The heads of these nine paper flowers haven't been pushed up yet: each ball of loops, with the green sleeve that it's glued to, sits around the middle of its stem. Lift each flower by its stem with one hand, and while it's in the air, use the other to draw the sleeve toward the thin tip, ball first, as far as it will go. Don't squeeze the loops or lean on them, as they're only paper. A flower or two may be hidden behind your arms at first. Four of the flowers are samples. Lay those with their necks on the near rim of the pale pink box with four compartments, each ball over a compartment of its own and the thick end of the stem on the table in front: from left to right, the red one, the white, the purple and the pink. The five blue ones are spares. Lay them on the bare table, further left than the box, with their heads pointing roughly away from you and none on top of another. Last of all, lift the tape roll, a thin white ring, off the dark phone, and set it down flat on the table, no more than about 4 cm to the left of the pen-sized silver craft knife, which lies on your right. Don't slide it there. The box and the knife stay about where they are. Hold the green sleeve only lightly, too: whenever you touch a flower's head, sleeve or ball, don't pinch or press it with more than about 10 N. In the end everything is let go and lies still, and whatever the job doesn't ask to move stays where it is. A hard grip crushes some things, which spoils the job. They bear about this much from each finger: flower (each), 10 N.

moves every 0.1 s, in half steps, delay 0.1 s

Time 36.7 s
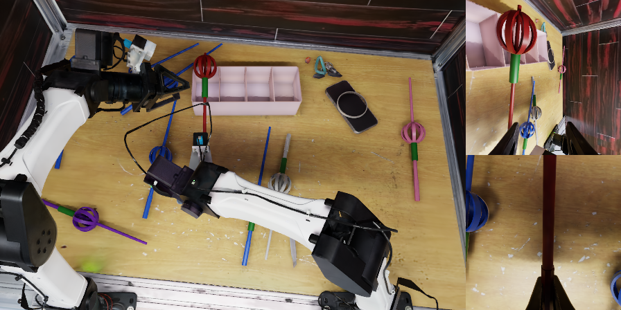C566 R489699319500589546600499501011 L479663359584547526550414494049

L498508504
L498508504
L498508504
L498508504
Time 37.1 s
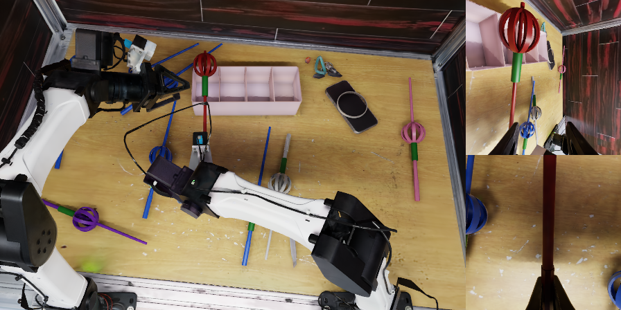C566 R490698320501588548600498501011 L479663359584547526550414494049

L498508504
L498506504
L498506504
L498506504
L498506504
L500504502
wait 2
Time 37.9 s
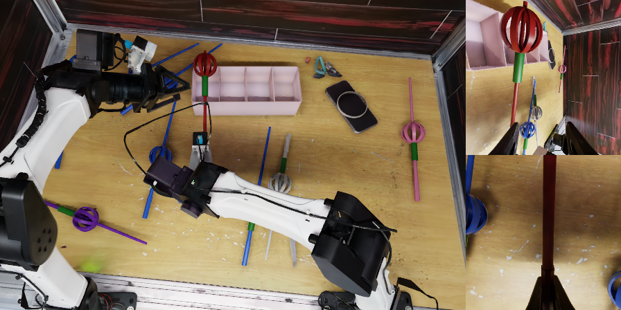C566 R490698320501588548600498501011 L479664359584547526550414494049

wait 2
R492512503500500504500
R485522506503500508500
R489548505501500506500
R496576500
